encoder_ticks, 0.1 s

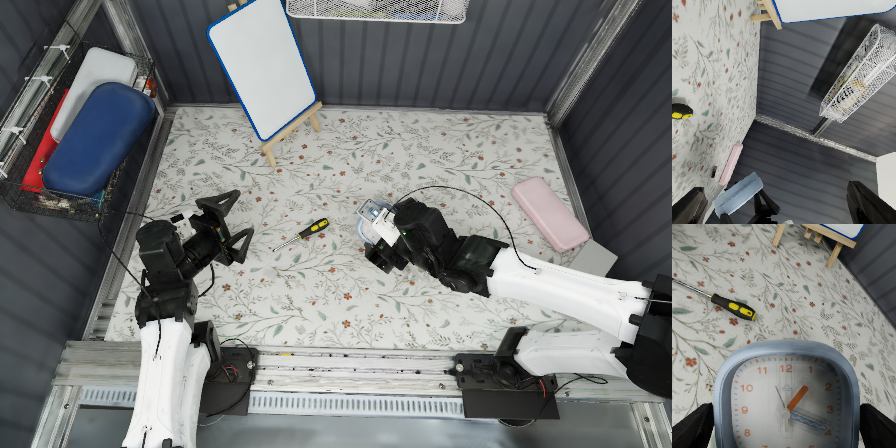R joints 54 69 43 -14 20 -15, 245 -48 171, 68 41 -61, 70 -59 40, 91. L joints 11 26 16 -6 42 -96, 247 237 201, 83 -52 -20, 32 15 93, 93. Camera -169 45 885, 51 0 -86, 3 -100 1
2667,2829,2541,1893,2275,1872,91,2176,2347,2232,1983,2522,957,93

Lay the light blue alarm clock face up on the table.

2692,2883,2629,1706,2309,2062,80,2172,2347,2237,1987,2508,956,94
